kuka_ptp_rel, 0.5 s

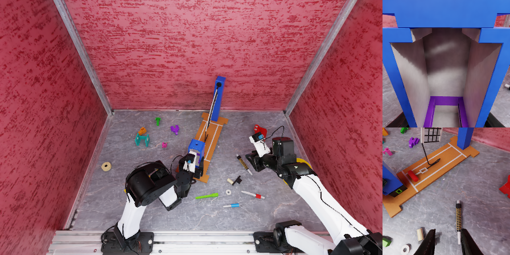R joints 10 61 44 -26 -15 -13, 308 -213 178, 65 35 -67, 48 -88 0, 30. L joints -49 117 29 86 -29 -2, 341 32 104, 94 -35 -4, -35 -94 1, 64. Camera -127 61 893, 64 -1 -77, 0 -100 1

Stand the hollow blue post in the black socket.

R: GRIP(30.0)
L: PTP_REL {A1 -0.08, A2 -0.54, A3 0.11, A4 -0.72, A5 -0.15, A6 0.00}
L: GRIP(77.4)
